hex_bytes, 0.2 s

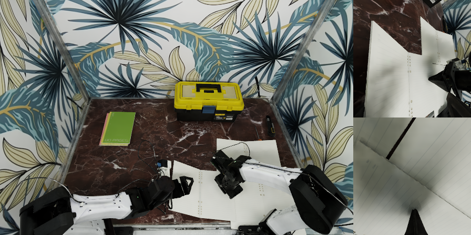R 220 879 292, -1 100 1, 53 1 -85, 0. L 33 797 295, 63 55 55, 70 -71 -10, 95. Camera 897, 1 78 62, 100 -1 0

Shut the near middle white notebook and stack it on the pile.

8127E278681080A804FFF8667AE88485C8C47BC0AB
